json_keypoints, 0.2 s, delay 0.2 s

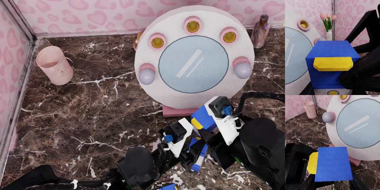R 267 -51 217, 66 55 -51, 64 -76 2, 52. L 275 -29 179, 67 -75 0, -75 -67 0, 46. Camera 4 1 856, 47 15 -87, 7 -99 -13
{"right": {"points": [187.3, -117.0, 277.5, 243.9, -23.7, 216.1, 290.1, -78.4, 217.3]}, "left": {"points": [195.0, 60.5, 180.0, 250.1, -51.1, 179.5, 299.6, -7.0, 179.5]}}

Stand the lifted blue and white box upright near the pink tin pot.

{"right": {"points": [185.8, -118.2, 277.2, 240.3, -22.7, 215.6, 290.2, -80.9, 217.3]}, "left": {"points": [194.5, 61.1, 180.0, 250.1, -50.0, 179.5, 298.3, -7.2, 179.5]}}
